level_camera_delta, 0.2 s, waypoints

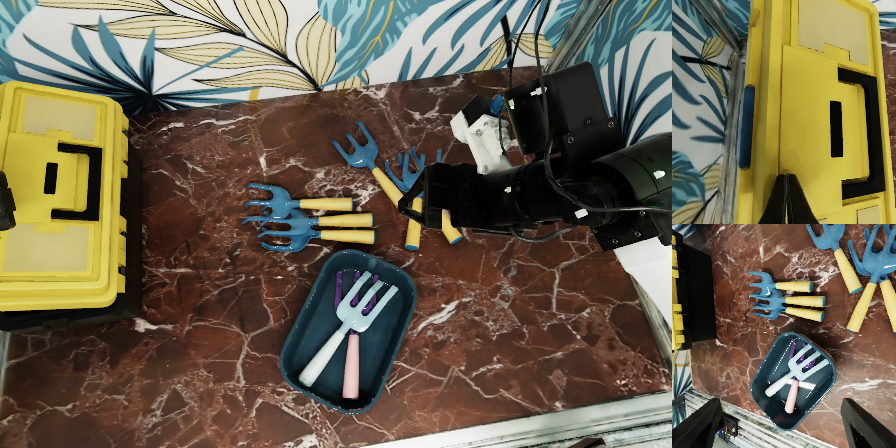R 123 479 227, -51 82 26, 86 49 13, 88. L -437 499 251, -20 82 54, 97 11 20, 0. Camera 757, 0 92 40, 100 0 0

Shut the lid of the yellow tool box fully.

R500500500500500500501 L485531503497503492500
